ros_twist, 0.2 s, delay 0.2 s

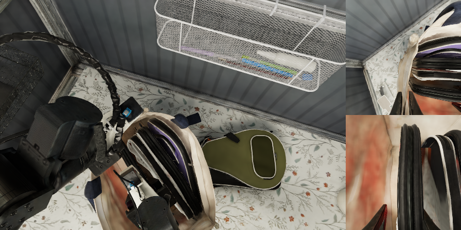R 365 108 199, 53 62 -59, 79 -60 8, 41. L 436 179 340, 65 -5 -76, -45 -82 -34, 8. Camera 322 24 779, 39 10 -92, 31 -95 3

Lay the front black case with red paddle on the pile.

right_twist: {linear: {x: 0.001, y: 0.002, z: 0.003}, angular: {x: 0.04, y: 0.01, z: 0.00}}
right_gripper: {position: 0.000}
left_twist: {linear: {x: 0.000, y: 0.000, z: 0.000}, angular: {x: 0.00, y: 0.00, z: 0.00}}
left_gripper: {position: 0.000}
